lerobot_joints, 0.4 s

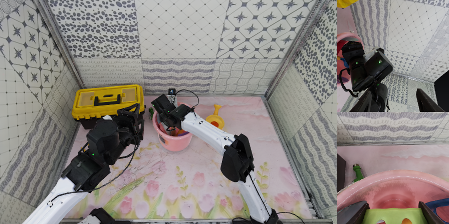R joints 44 132 126 -48 38 34, 475 29 170, 75 -10 -66, -7 -100 7, 72. L joints -37 50 60 -19 -15 -102, 292 154 380, 92 -36 -18, 24 12 96, 67. Camera -108 56 889, 63 0 -78, 0 -100 0
{"right_j1.pos": 44.0, "right_j2.pos": 132.2, "right_j3.pos": 125.6, "right_j4.pos": -47.9, "right_j5.pos": 37.5, "right_j6.pos": 34.1, "right_grip.pos": 77, "left_j1.pos": -37.0, "left_j2.pos": 50.4, "left_j3.pos": 60.4, "left_j4.pos": -18.8, "left_j5.pos": -14.9, "left_j6.pos": -101.9, "left_grip.pos": 72}

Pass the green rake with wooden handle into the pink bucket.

{"right_j1.pos": 44.0, "right_j2.pos": 132.2, "right_j3.pos": 126.0, "right_j4.pos": -48.2, "right_j5.pos": 37.5, "right_j6.pos": 34.2, "right_grip.pos": 40, "left_j1.pos": -37.0, "left_j2.pos": 50.4, "left_j3.pos": 60.4, "left_j4.pos": -18.8, "left_j5.pos": -14.9, "left_j6.pos": -101.9, "left_grip.pos": 73}
